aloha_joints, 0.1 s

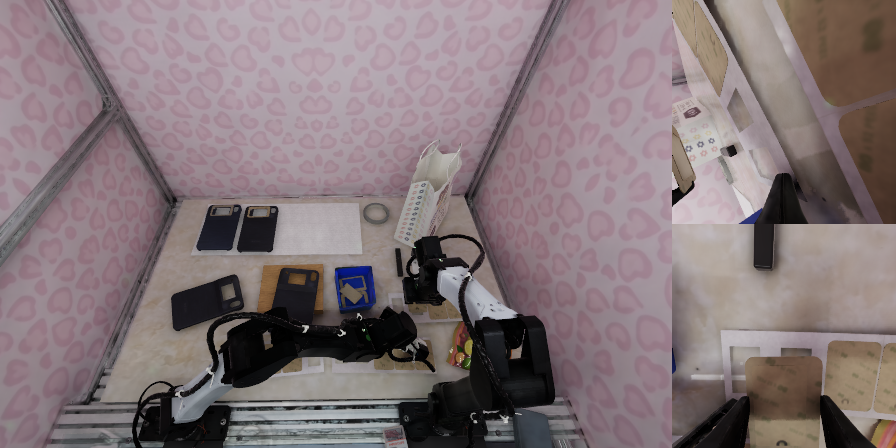R joints 4 84 52 -43 0 3, 292 -284 70, 25 2 -97, 3 -100 -1, 51. L joints -73 135 91 -3 -27 67, 246 -226 14, 61 -44 -66, -51 43 -75, 0. Camera -118 -55 890, 64 0 -77, -1 -100 0
[-1.269, 2.363, 1.594, -0.048, -0.470, 1.173, 0.00, 0.071, 1.462, 0.901, -0.750, 0.006, 0.044, 0.54]

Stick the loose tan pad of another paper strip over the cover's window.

[-1.270, 2.358, 1.605, -0.033, -0.475, 1.163, 0.00, 0.070, 1.456, 0.891, -0.730, 0.006, 0.044, 0.48]
